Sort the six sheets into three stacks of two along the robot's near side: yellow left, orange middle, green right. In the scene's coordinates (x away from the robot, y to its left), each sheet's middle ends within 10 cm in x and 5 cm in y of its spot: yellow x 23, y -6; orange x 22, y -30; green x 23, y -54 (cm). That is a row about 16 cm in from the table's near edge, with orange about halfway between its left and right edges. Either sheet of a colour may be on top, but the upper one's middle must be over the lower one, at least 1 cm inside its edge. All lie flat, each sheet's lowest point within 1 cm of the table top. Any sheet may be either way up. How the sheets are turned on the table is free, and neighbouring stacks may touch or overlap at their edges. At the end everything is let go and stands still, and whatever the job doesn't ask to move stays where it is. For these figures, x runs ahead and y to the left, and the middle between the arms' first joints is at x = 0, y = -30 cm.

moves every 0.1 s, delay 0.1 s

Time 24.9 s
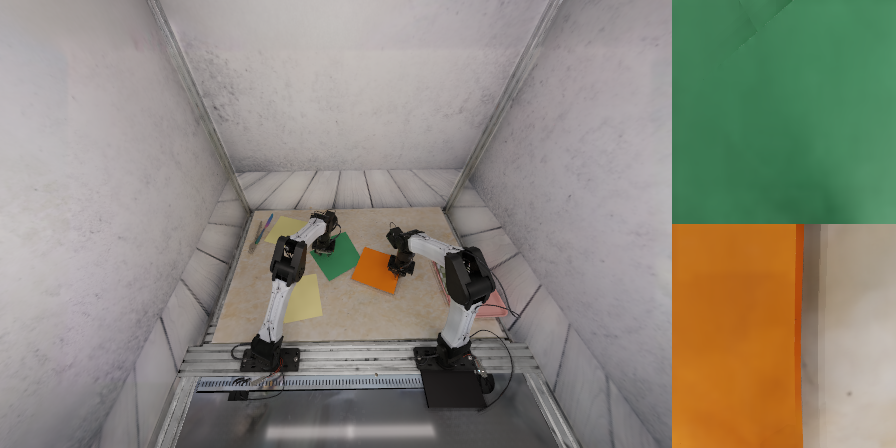C548 R570712350499600500591501459009 L488721394505600503598496480032

R482490477505476502493 L499503499
R482491479505475502493 L499503499
R480491482504474502493 L499503499
R479491483504474502493 L499503499
R477492485504473502493 L499503499
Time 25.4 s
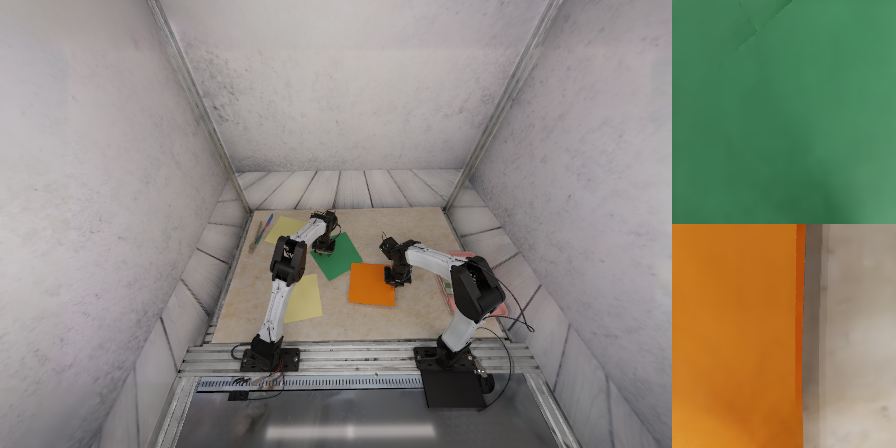C548 R564712341497600500599503489009 L488721394505600503598496480032

R476493484504473502493 L499503499
R473495486504474502493 L499503499
R471497486504474502493 L499503499
R471502489503479502493 L499495499
R472507490503483502493 L498486499
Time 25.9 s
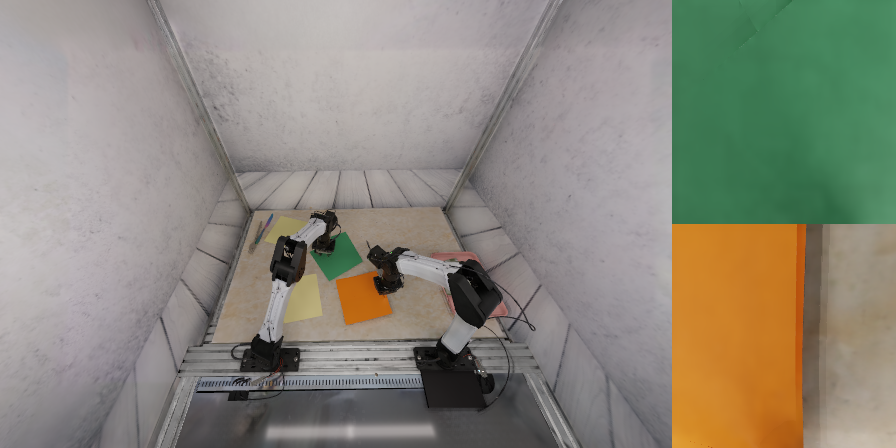C548 R554713335496600500598504522009 L488721394505600503598496480032

R482507495502490501493 L499486499
R488508498502495501493 L498478500
R493508500502498501493 L497472500
R494509500 L496468500
R494508500 L494469498
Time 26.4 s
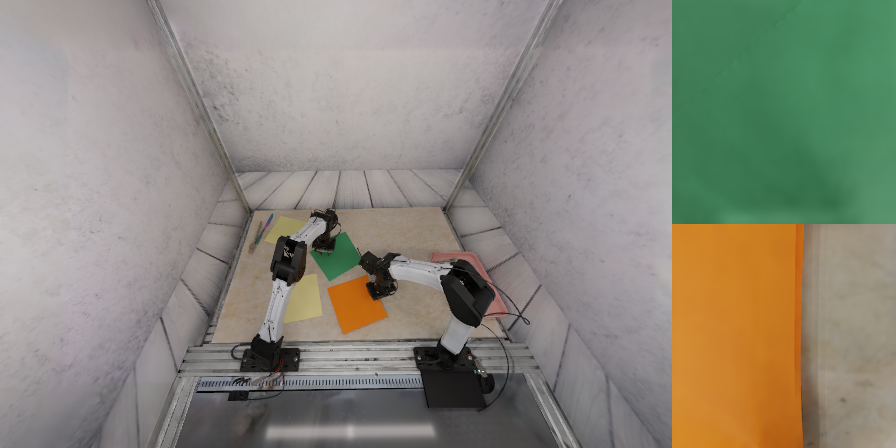C548 R549716333496600500595504530009 L488718395505600504598496480032

R496504501501499501525 L492473497
R497501501501499501525 L490476496
R498499501501500501518 L490478497
R498499500 L489478497
L488478499
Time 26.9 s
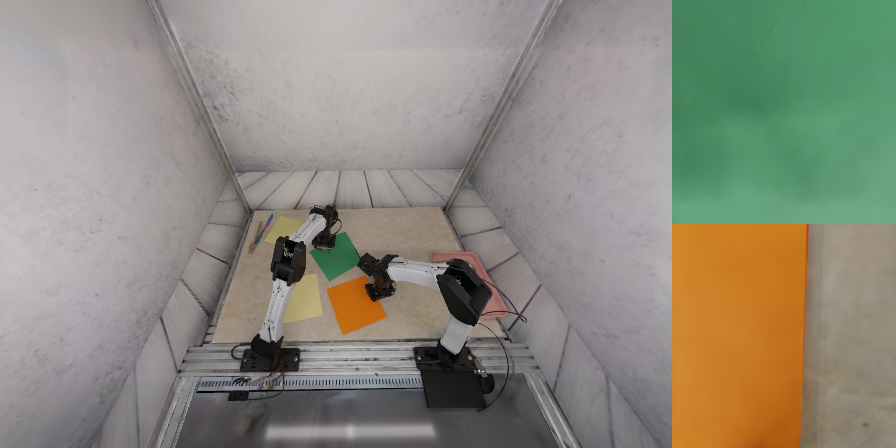C548 R549718333495600500595504530032 L488714396505600504598496480032

L487478499
L489480498
L490483496
L492484495
L492485495
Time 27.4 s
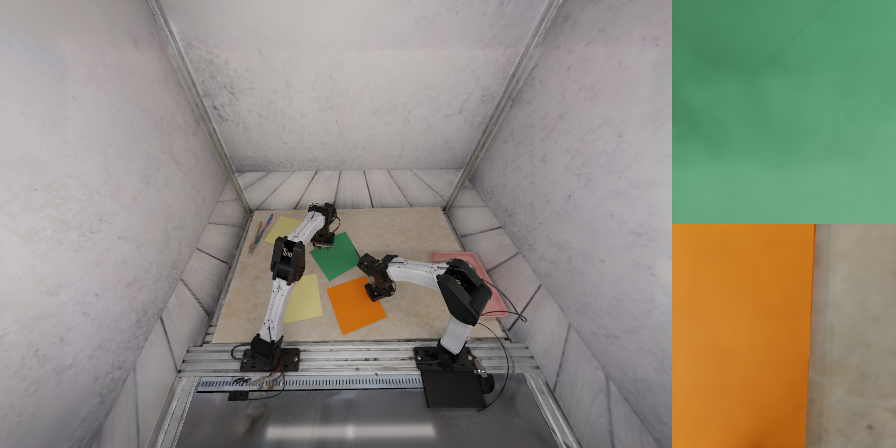C548 R548718333495600501595504530032 L487712397505600504598496480032

L492485496
L493485496
L494485497
L496487498
L498490498
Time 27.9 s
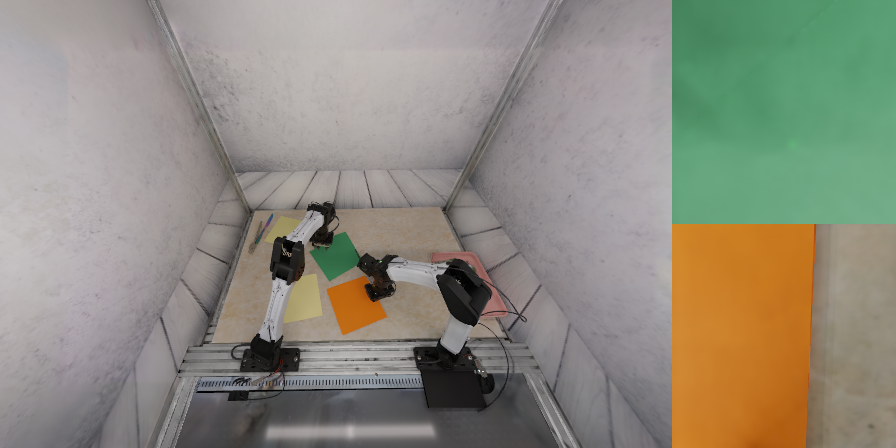C548 R548718333495600501595504530032 L485711396504600502598496480032

L499492499
L500493500
L500493502
L501493502
L501494502
L501494502
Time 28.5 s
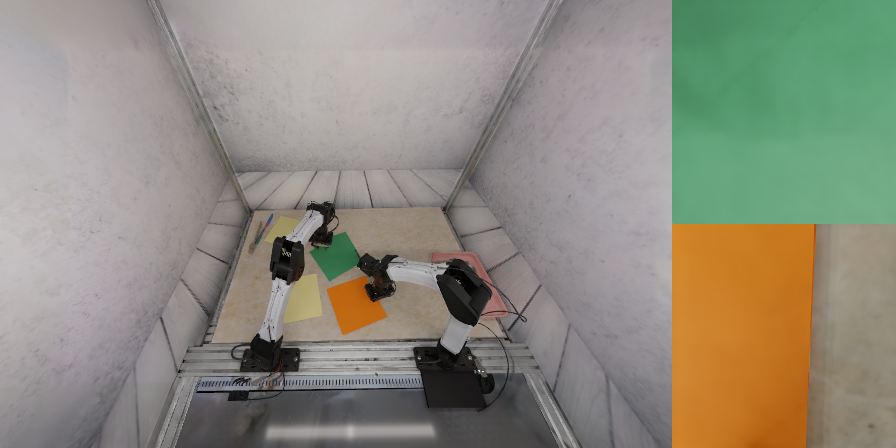C548 R548718333495600501595504530032 L485710396504600501598496479032

L500496501
hold
hold
hold
L500502500
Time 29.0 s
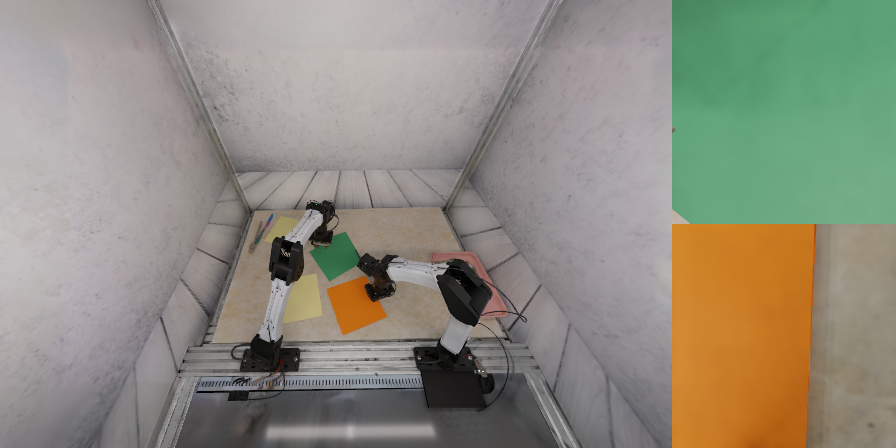C548 R548718333495600501595505530032 L485708396504600503598496479032

L500502500
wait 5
R498490503500503500500 L496499502
R496481505500506500500 L493496504
R491475511500514500507 L487495508501501500500
R487472516501520500507 L483497510
R485477518500525499508 L480502509501504500500
R487485518498527498505 L480503510501505500500
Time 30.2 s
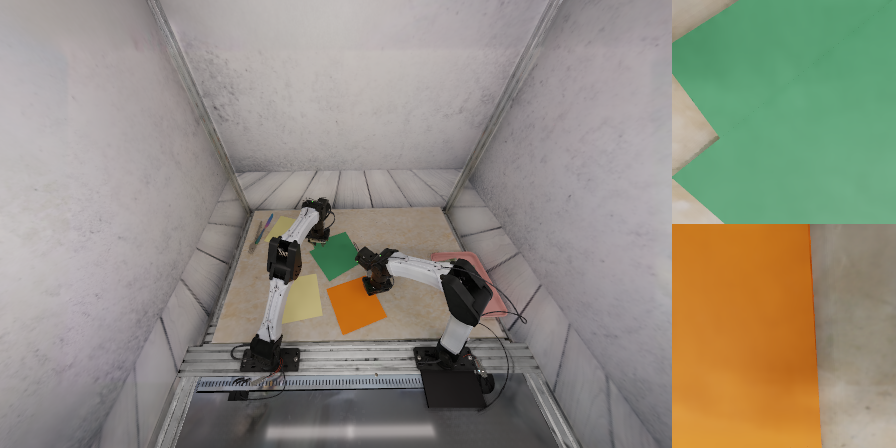C548 R543708338492600505599507515041 L480706399505600505598496480032

R487494518496528496508 L481505511502506500500
R488499518495529496505 L482506512503506500500
R487500519496529496507 L483508512503506500500
R487501520496530497505 L483508513503506499500
R486502521496530497508 L483507514504506499500
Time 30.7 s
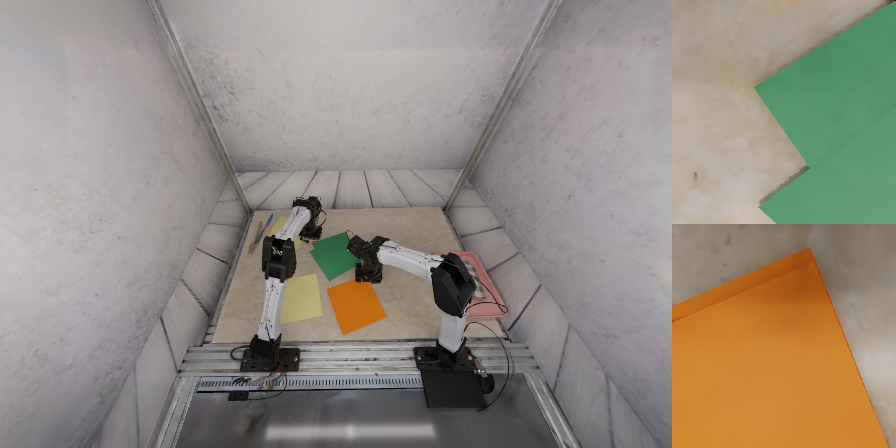C548 R535705345493600506599508486051 L472707403505600507597497476032

R486505522496530497505 L483508514504506499500
R485507521496530497507 L483511513504507499500
R486509521496530497505 L484511513504507499500
R487511521496530497500 L485512513504507498500
R487512521496530497500 L486512514505506498500
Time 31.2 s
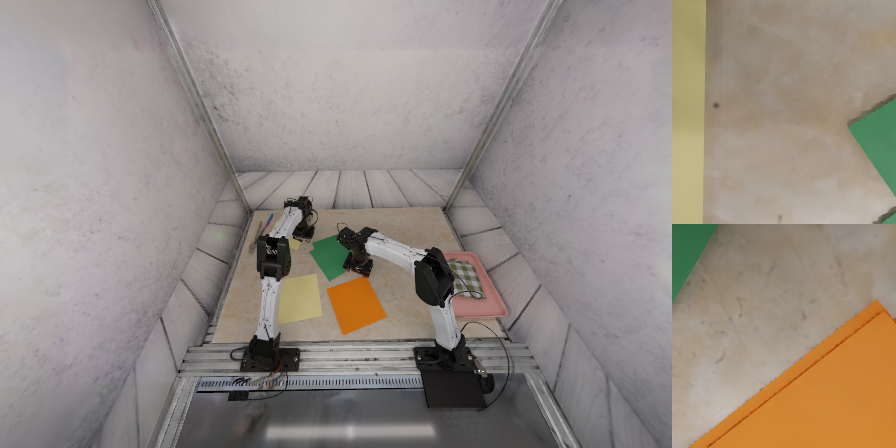C548 R524704354495600508588508454062 L463710408506599510596497472032

R488515521496530497500 L488514513504506498500
R489517521495531496500 L489516513504506498500
R491521520495531496500 L493516512504506498500
R493523517495529496500 L495519509503506498500
R500522510495523496500 L499517506502505499500
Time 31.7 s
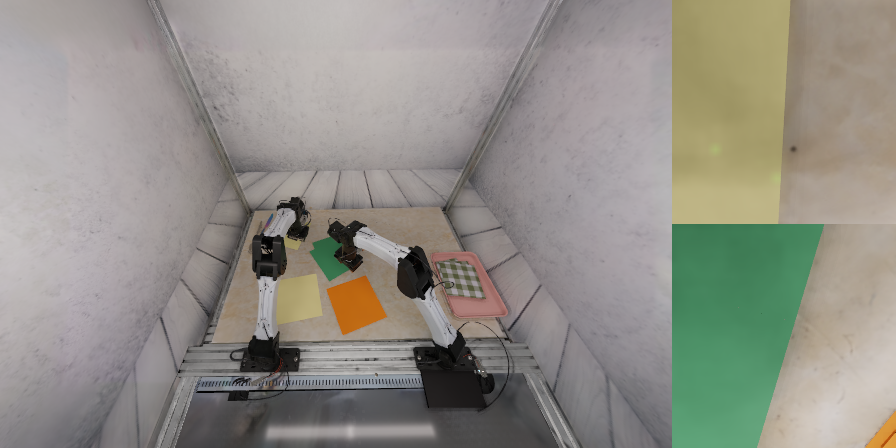C548 R513707364496600509565509425062 L457714412509599514594497467032

R502522507495520496500 L501516505502504499500
R503521506496518496500 L502514505501503499500
R502521508496516497500 L502514504
R503522506496514497500 L501512504
R505519504496510497500 L501513502
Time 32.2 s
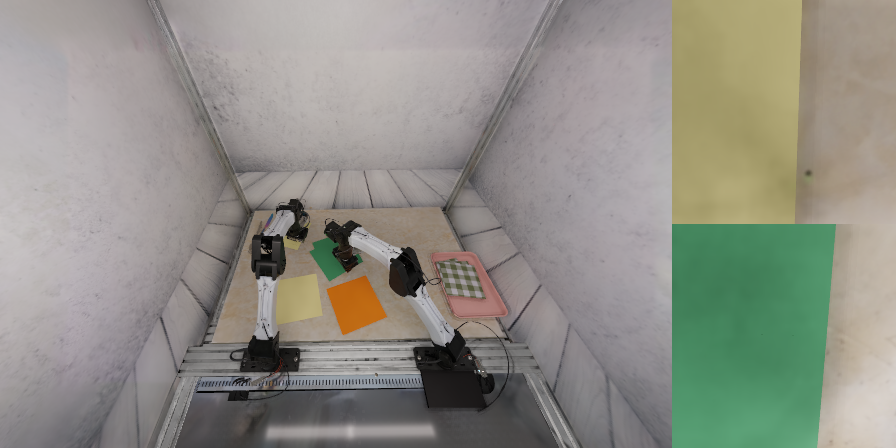C548 R510711367498600508550508414062 L456716413509598516593497465032

R506519503496507497500 L501514502
R506519503497504497500 L502516501
R505520503497503497500 L502517500
R505522503497503497500 L502519500
R505522503497502497500 L502518499
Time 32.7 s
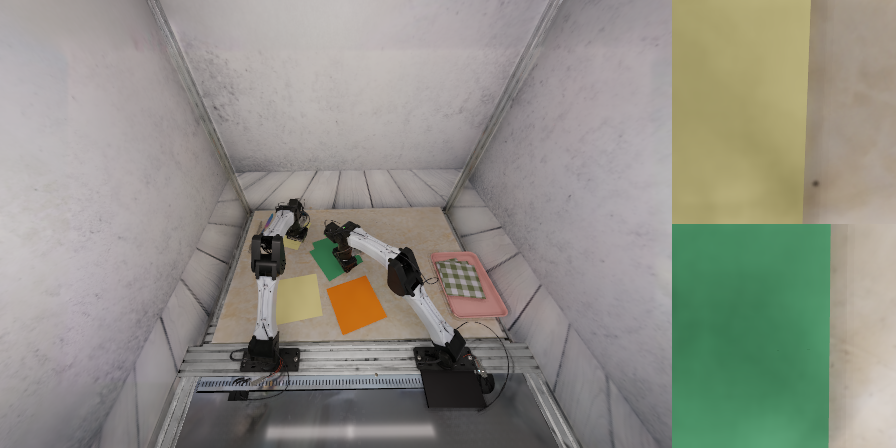C548 R509713368499600507545507411062 L456716414509598517593497464032

R505520503497502497500 L502517499
R505518503497502498500 L502517499
R506516502497502498500 L502516499
R505515503498502498500 L502515499
R506515502497501498500 L502515499
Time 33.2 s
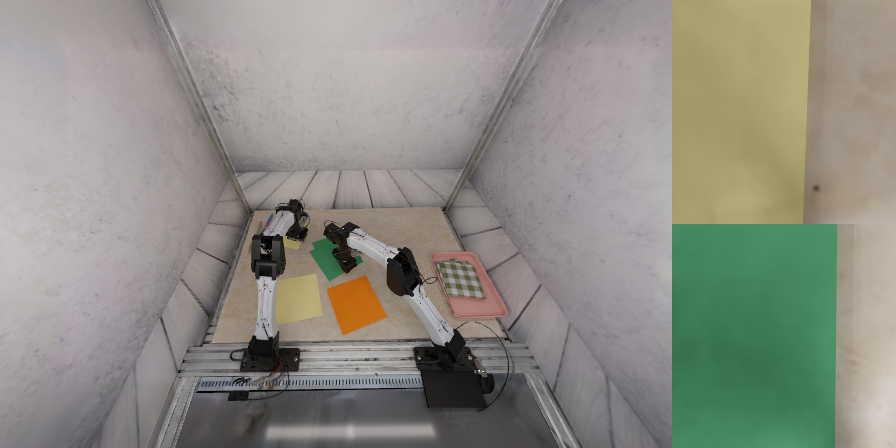C548 R509715368499600507544507411062 L456716414509598517593497464032

R506515501497501497500 L502515499
R504510500 L501514498
R501503500 L500510498
L500504499
hold
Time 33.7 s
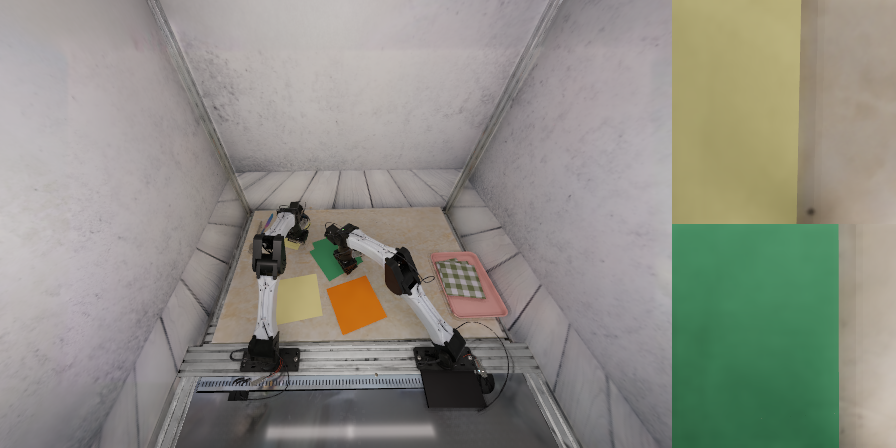C548 R510718369501600505544504410062 L457720413510598515593496464032

R501499498
hold
hold
R500499499500500500460 L500499501501500500468
R500500499500500500460 L500499501501500500468
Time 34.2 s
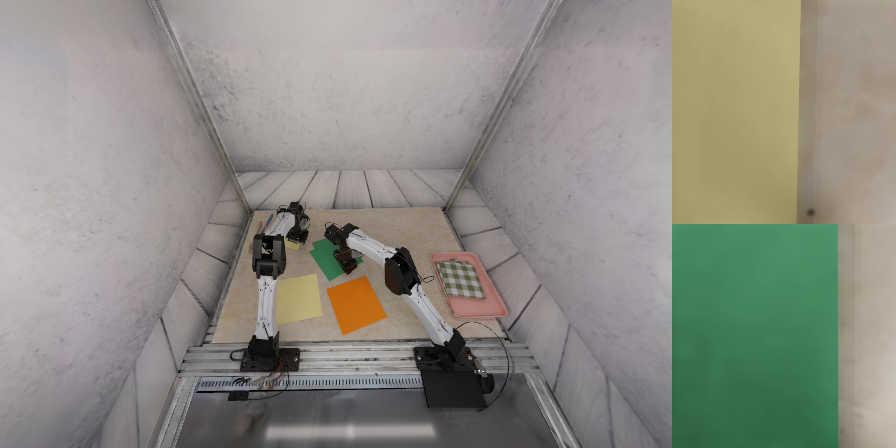C548 R511718369502600505544504410043 L456720414510598516593496464013

R500500499500500500460 L501500499500500500488
R501500499500500500475 L501499499500500500492
R501500499500500500491 L501499499500500500492
R501500499500500500493 L501500499500500500492
R500499500500500500493
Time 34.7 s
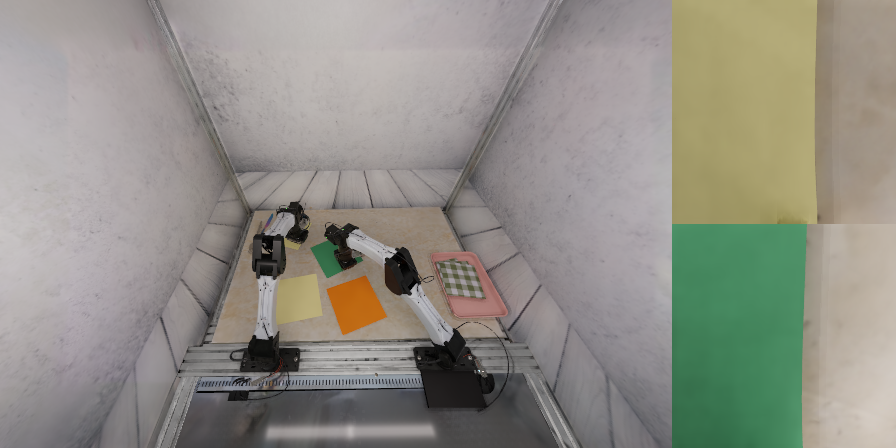C548 R511719369502600505543503410008 L456721414510598516593496464008

R500499500500500500493
hold
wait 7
R503489501 L500491497
R506480501 L500483495
R516472504 L499475486499501500492
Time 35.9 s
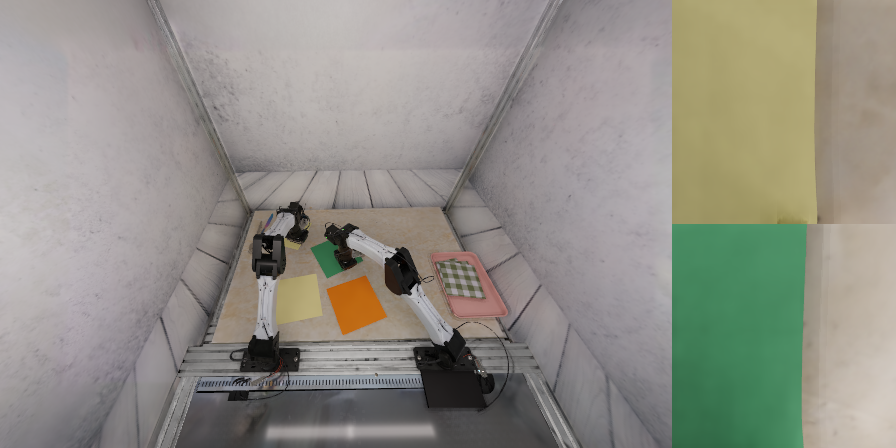C548 R511718368502600504543503410008 L456721414510598516593496464008

R525466508502501501493 L498467478500503500492
R535466511502502502493 L498464470501508500492
R541467511503503502493 L498462470503513499492
R542475511503503503493 L499468471504518499492
R540484512504503503493 L498476472505521499492
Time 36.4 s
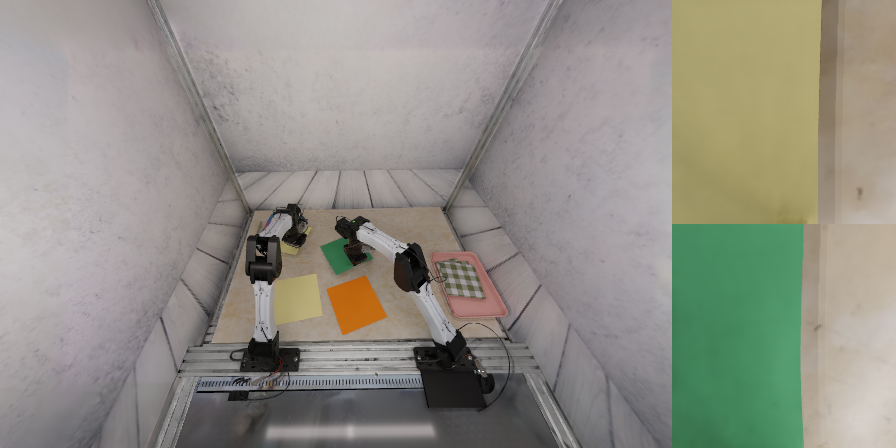C548 R526709369505600501539499408008 L456713400511599510589494455008

R537490513504504503493 L497483473505524499492
R535492514505504503493 L496486475505525499492
R535491514506504504493 L496486479506526498492
R537490512506504504493 L497486480507526498492
R537489511507505504493 L497486480507526498492
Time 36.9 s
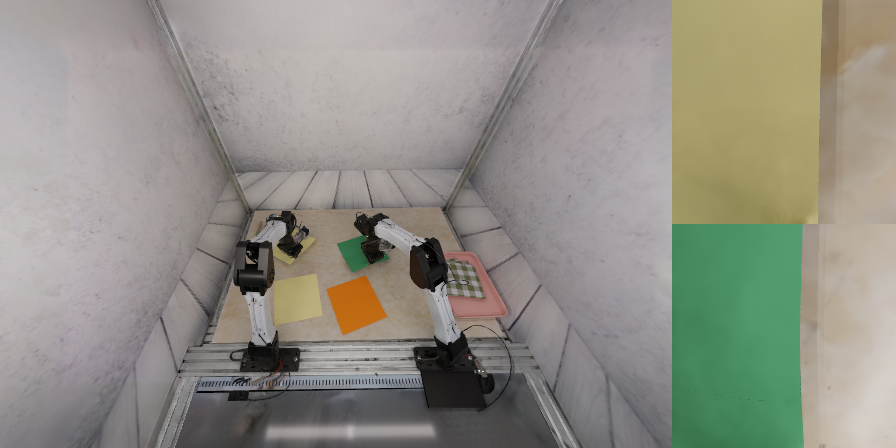C548 R543709371505600499531497405008 L454712385515599504574492433008

R537490511507505504493 L497486479507526498492
R537491508507505503493 L498486479506527498492
R537492505506505503493 L498487478506527498492
R537492501506504503493 L498488476505527498492
R536492498506504502493 L498489473505527498492
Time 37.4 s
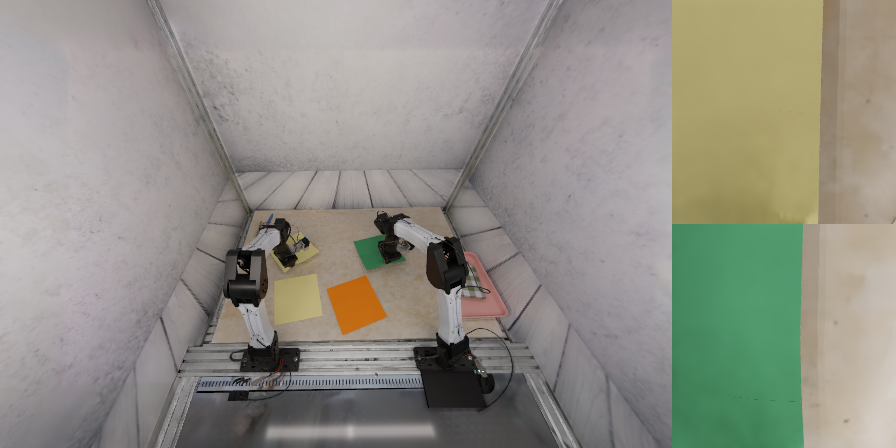C548 R559709370505600499522498402008 L453711374517599501553492415008

R534492493506503502493 L498489472505526498492
R532492489507503502493 L499490470504526498492
R529493484507503502493 L499490469504524498492
R527493481507503502493 L500491468503523497492
R522493478507501502493 L500491466503517497493
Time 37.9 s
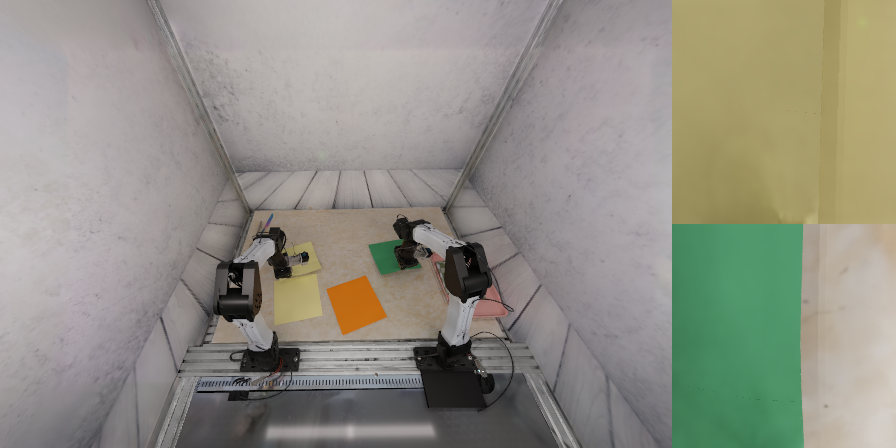C548 R573708361504600499514498401008 L452711360518598498526493404008

R518494475506500501493 L501491466503512498492
R513495472506499501493 L502492465502507498492
R511496471506498501493 L502492466502504498493
R508497469506498501493 L503493465501502498493
R507497468505499501493 L503494464
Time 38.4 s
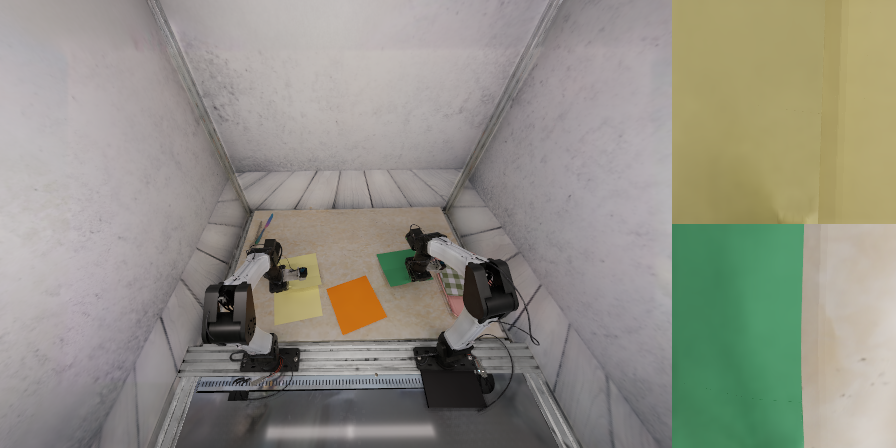C548 R581707344504600500513500401008 L452710343518598498514495401008

R504497468505499501493 L504494464
R501498467505499501493 L505495464
R498499465504499501493 L506497463
R496501464504500501493 L507500463
R495506465 L507505464
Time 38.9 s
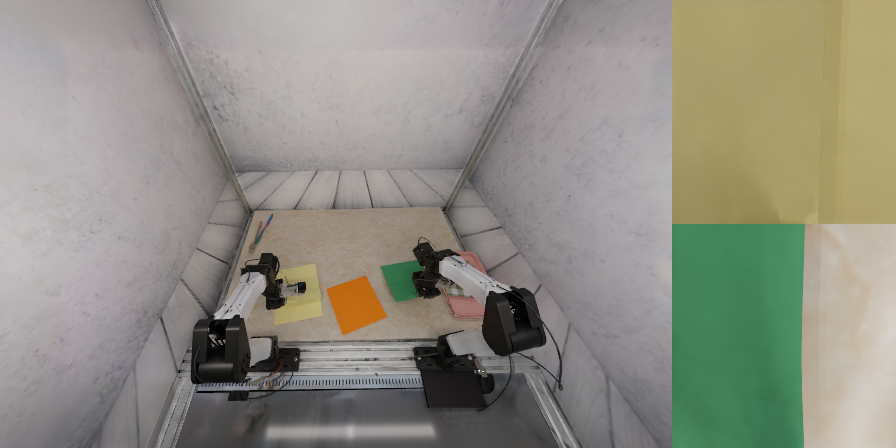C548 R582707328503600503515503401008 L452710329518598500514497401008

R495510467 L507508468
R496509476 L506506477
R496511483 L506506485
R496512488 L505506490
R496513490 L505507491
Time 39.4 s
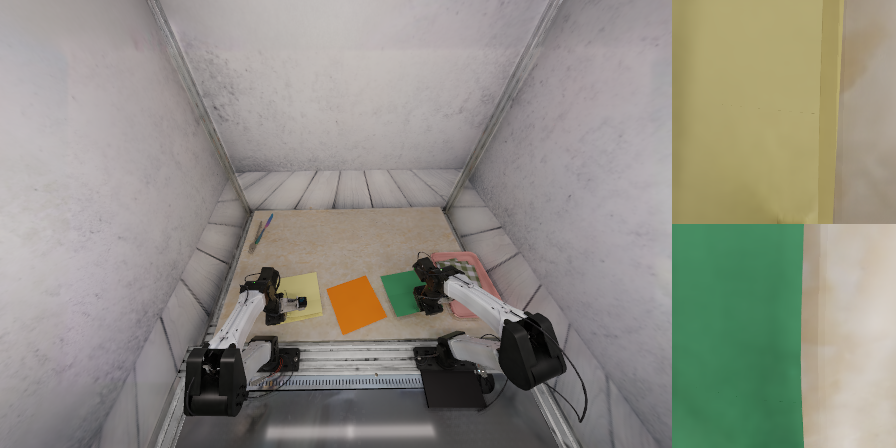C548 R581711316503600502515502401008 L453715318518598497513494401008

R496511495503501501493 L504505495
R496507501504501501493 L504501500
R496507503504501501493 L504501502
R496508504504501501493 L504501503
R497509504504501501493 L504503502
